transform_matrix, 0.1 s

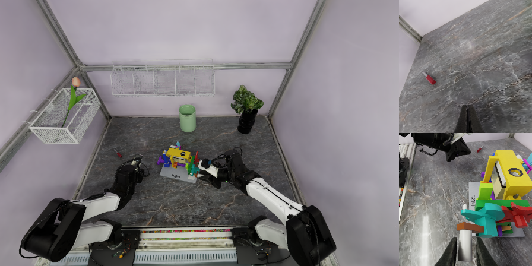R 228 -75 145, 22 84 -50, 97 -25 1, 26. L 321 274 73, 87 16 -47, -7 -90 -43, 0. Camera -117 -55 878, 63 -1 -77, -2 -100 0
right matrix: 0.118 0.969 0.219 0.228 0.486 -0.249 0.838 -0.075 0.866 0.007 -0.500 0.145; gripper: 0.026
left matrix: 0.488 -0.071 0.870 0.321 -0.407 -0.900 0.155 0.274 0.772 -0.430 -0.468 0.073; gripper: 0.000

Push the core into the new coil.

right matrix: 0.119 0.969 0.219 0.228 0.486 -0.249 0.838 -0.075 0.866 0.007 -0.500 0.145; gripper: 0.025
left matrix: 0.410 0.175 0.895 0.355 -0.188 -0.944 0.271 0.302 0.892 -0.280 -0.354 0.115
